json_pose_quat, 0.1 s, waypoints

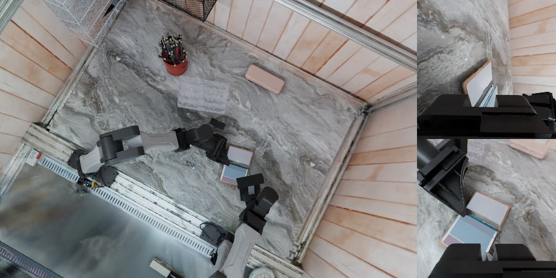R 237 -266 22, 56 46 -69, 64 -76 2, 0. L 270 -163 22, 13 -89 -44, -14 -46 88, 11. Camera 188 -124 1182, 12 6 -99, 47 -88 0
{"right": {"position": [0.237, -0.266, 0.022], "rotation": [0.127, -0.863, -0.318, -0.372], "gripper": 0.000}, "left": {"position": [0.270, -0.163, 0.022], "rotation": [0.519, 0.850, -0.027, 0.093], "gripper": 0.011}}

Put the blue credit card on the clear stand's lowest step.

{"right": {"position": [0.233, -0.266, 0.018], "rotation": [0.132, -0.872, -0.308, -0.356]}, "left": {"position": [0.270, -0.163, 0.018], "rotation": [0.520, 0.849, -0.027, 0.095], "gripper": 0.001}}
